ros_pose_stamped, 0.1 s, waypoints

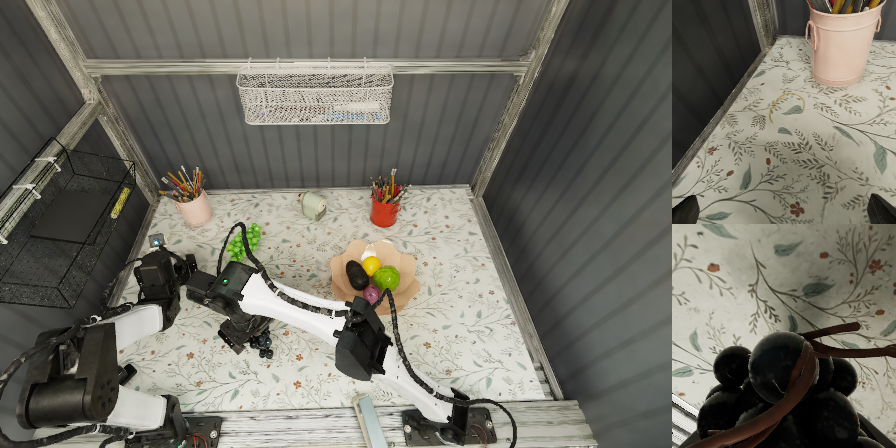R 188 132 107, 6 3 -100, 74 -68 2, 73. L 392 391 106, 81 38 -44, 36 -92 -14, 97. Camera -123 -59 878, 63 -1 -77, -3 -100 -1
right_pose: {position: {x: 0.1879, y: 0.1317, z: 0.1072}, orientation: {x: -0.915, y: -0.402, z: -0.032, w: 0.001}}
right_gripper: {position: 0.0727}
left_pose: {position: {x: 0.3918, y: 0.3907, z: 0.1058}, orientation: {x: -0.841, y: -0.120, z: -0.504, w: 0.155}}
left_gripper: {position: 0.0974}

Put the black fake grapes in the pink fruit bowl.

right_pose: {position: {x: 0.1878, y: 0.1364, z: 0.1281}, orientation: {x: -0.915, y: -0.400, z: -0.054, w: 0.023}}
right_gripper: {position: 0.0694}
left_pose: {position: {x: 0.3918, y: 0.3910, z: 0.1057}, orientation: {x: -0.841, y: -0.120, z: -0.504, w: 0.155}}
